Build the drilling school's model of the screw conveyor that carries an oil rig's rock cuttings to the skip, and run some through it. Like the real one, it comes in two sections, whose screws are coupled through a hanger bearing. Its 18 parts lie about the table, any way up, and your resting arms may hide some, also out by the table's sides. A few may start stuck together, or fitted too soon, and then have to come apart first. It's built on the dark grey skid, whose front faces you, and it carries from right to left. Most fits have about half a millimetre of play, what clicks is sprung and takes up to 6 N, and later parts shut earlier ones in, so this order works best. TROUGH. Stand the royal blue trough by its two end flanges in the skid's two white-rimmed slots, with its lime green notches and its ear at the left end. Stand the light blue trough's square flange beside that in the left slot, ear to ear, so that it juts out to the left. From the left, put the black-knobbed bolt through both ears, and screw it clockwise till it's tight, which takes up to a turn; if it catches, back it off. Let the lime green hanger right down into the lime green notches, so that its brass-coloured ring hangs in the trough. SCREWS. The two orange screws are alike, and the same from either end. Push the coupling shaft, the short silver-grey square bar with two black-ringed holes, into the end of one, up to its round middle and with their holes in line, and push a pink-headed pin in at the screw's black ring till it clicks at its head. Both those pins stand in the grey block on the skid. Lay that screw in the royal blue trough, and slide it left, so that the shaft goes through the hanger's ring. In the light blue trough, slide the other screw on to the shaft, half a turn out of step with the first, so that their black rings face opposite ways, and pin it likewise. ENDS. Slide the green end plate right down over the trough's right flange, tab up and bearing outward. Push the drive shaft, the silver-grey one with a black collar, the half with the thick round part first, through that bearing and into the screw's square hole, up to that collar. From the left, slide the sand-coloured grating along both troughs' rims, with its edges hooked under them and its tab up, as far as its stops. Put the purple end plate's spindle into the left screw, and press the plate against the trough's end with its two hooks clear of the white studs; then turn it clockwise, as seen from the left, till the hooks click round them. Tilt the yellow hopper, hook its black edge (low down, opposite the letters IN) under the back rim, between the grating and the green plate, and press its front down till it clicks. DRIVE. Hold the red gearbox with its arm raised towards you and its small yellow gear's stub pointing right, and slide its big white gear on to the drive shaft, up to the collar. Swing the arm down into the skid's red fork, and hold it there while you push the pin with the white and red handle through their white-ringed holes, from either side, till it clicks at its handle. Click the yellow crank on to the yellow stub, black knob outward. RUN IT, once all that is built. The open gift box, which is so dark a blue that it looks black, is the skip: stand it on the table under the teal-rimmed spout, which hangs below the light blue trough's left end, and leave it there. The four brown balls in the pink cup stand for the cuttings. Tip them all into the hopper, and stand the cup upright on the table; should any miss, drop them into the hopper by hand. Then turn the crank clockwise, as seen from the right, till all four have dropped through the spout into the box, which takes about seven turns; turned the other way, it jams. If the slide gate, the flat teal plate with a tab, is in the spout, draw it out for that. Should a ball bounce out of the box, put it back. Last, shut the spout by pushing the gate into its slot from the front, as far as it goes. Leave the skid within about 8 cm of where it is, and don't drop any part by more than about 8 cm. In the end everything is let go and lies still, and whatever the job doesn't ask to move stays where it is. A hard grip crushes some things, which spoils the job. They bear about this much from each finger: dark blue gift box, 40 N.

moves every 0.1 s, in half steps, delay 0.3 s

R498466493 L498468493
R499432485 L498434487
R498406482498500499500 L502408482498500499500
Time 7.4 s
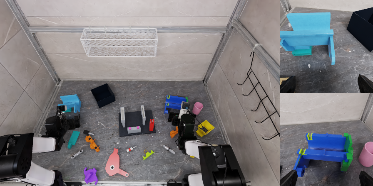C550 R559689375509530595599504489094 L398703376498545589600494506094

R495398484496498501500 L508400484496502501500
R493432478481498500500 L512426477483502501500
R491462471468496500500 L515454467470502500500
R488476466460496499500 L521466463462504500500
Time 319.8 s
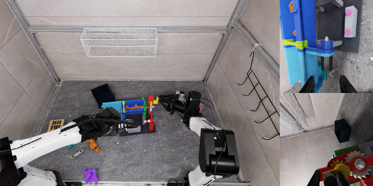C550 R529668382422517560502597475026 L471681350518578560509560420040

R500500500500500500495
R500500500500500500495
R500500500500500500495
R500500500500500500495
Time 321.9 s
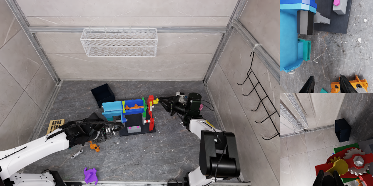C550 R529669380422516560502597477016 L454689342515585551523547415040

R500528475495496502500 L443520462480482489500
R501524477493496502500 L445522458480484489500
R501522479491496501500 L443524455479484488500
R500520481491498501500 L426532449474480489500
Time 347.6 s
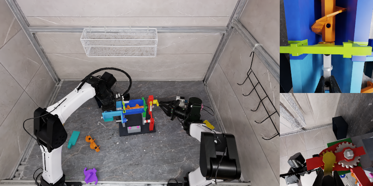C550 R529672376421517559502597475016 L467684372524597509515505401009

L499510496
L498510495
L498508495
L498508495
L498508493
L498508493
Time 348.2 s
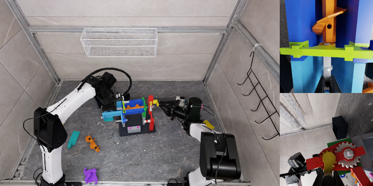C550 R529672376421517559502597475016 L467684372525596509515506401009

L498508495
L498508495
L498506495
L498506495
L498506495
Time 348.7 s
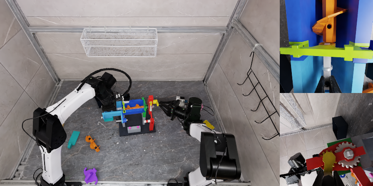C550 R529672376421517559502597475016 L467684372525596510515507401009

L498506495
L498506495
L499506497
L499506497
L499506497
L499506497
L499506497
L499506497
L499506497
L499504497
L499506497
L499504496
L498502495
L498500495
L499498496
L500496494
L499496491
L500496494
L498496493
L501496492
L501496492
L498496493
L500496494
L500496494
L503494499
L502492511505500498492
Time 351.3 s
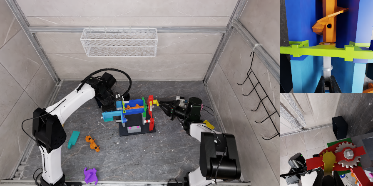C550 R529672376421517559502597475016 L467685372524596510515506401009

L502492513506498496491
L502492513506498496491
L502492513506498496491
L501494509
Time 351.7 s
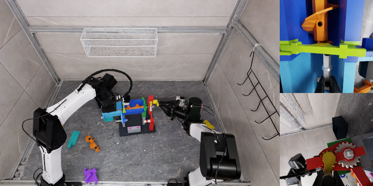C550 R529672376421517559502597475016 L467685370523597507514504401009

L504494508
L502494507
L501494504
L499494502
L499496502
L498498506
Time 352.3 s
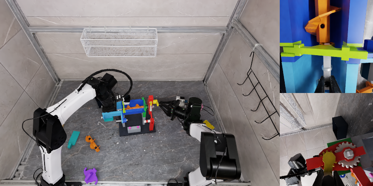C550 R529672376421517559502597475016 L467685370524597509514505401009

L495498509
L494500511
L496502511
L499504510
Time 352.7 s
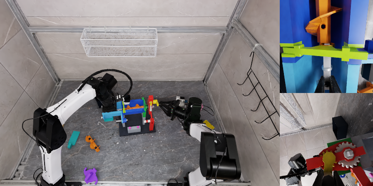C550 R529672376421517559502597475016 L467685371524597509514506401009

L501508509
L500510506
L501514504
L501514504
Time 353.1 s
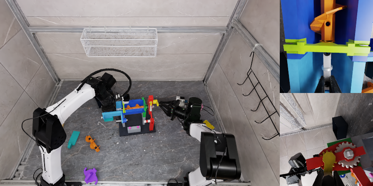C550 R529672376421517559502597475016 L466685372524597510516506401009

L499512502
L499508502
L500508500
L500508500
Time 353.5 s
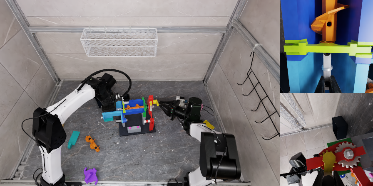C550 R529672376421517559502597475016 L466686372524596510516506401009

L500506500
L498506499
L498506499
L500506500
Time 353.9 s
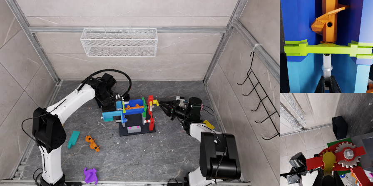C550 R529672376421517559502597475016 L467686372525596510516506401009

L500506500
L500504500
hold
hold
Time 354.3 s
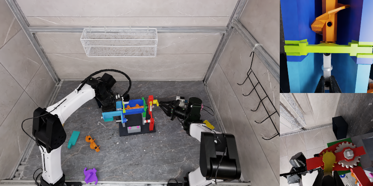C550 R529672376421517559502597475016 L466686372525596510515506401009

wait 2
L503498497
L508498494
L510498495
L512498496
L511498498
L513498498
L518496498
L520494498
L517494499
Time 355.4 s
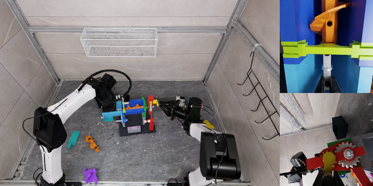C550 R529672376421517559502597475016 L466687372524597509515506401009

L515496499
L513496500
L511494499
L510494501
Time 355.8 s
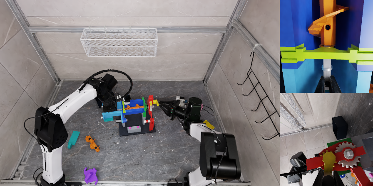C550 R529672376421517559502597475016 L467687372524597509514505401009

L510496501
L508496501
L504498499
L502496501
hold
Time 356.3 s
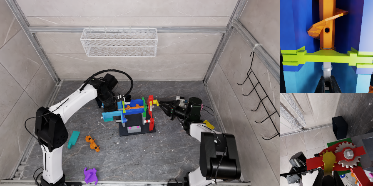C550 R529672376421517559502597475016 L468687372525597509515505401009

hold
hold
hold
hold
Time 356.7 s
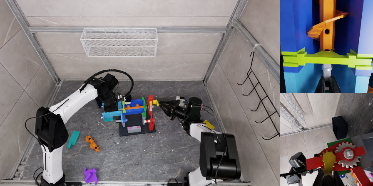C550 R529672376421517559502597475016 L469687372524597509516506401009

L504500499
L508500501
L513500500
L516502501
L513504500
L512504502
L510504501
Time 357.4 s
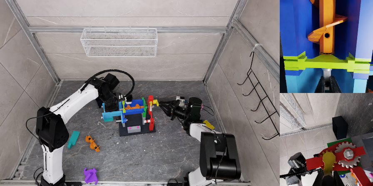C550 R529672376421517559502597475016 L470686372524596510515506401009

L512502502
L512502502
L512502502
L512502502
